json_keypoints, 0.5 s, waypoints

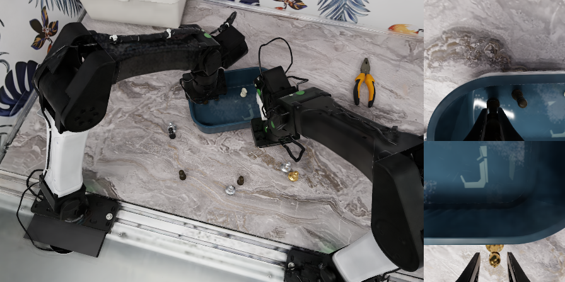R 283 -105 45, 20 10 -97, 43 -90 0, 31. L 363 80 44, 20 9 -98, 41 -91 0, 14. Camera -49 -50 722, 39 11 -92, 25 -97 -1
{"right": {"points": [258.8, -116.1, 161.5, 272.3, -81.7, 44.6, 293.9, -127.5, 44.6]}, "left": {"points": [338.7, 70.0, 161.4, 369.8, 65.0, 44.4, 355.9, 95.8, 44.2]}}

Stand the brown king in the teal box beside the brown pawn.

{"right": {"points": [259.5, -116.7, 148.0, 271.7, -82.3, 30.8, 293.9, -129.4, 30.8]}, "left": {"points": [343.0, 72.2, 154.1, 372.0, 75.3, 37.3, 363.7, 93.5, 37.4]}}
